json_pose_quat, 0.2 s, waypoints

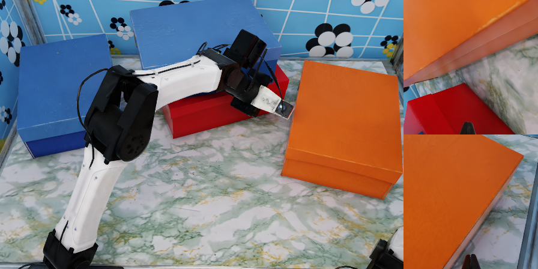R 376 -455 141, 70 29 -65, 38 -93 -1, 0. L 417 -109 122, 32 -59 -74, -61 48 -64, 0. Camera -262 38 791, 65 2 -76, 2 -100 0
{"right": {"position": [0.376, -0.455, 0.141], "rotation": [0.086, -0.891, -0.172, -0.411], "gripper": 0.000}, "left": {"position": [0.417, -0.109, 0.122], "rotation": [0.035, -0.368, 0.858, -0.356], "gripper": 0.000}}

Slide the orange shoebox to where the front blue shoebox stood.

{"right": {"position": [0.376, -0.462, 0.134], "rotation": [0.079, -0.892, -0.169, -0.412]}, "left": {"position": [0.426, -0.120, 0.140], "rotation": [0.053, -0.356, 0.847, -0.390]}}
